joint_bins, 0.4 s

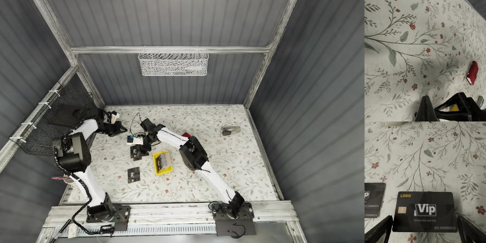R joints 47 151 131 -40 -37 -45, 335 210 50, -18 71 -68, 97 23 -2, 84. L joints 12 114 83 -39 39 -2, 450 296 99, 39 -56 -73, -2 -80 60, 0. Camera -124 -59 886, 63 -1 -78, -2 -100 -1

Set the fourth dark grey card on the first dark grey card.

129 132 124 138 128 129 218 128 128 128 128 128 128 0
